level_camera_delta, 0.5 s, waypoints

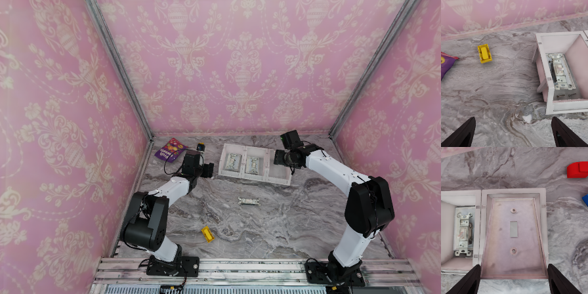R 282 747 554, 4 85 53, 98 8 -19, 70. L -106 767 556, 20 60 77, 97 1 -25, 80. Camera 897, -2 76 65, 100 3 0

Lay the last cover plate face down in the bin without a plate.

R500500500500500500479 L495491501502498498499
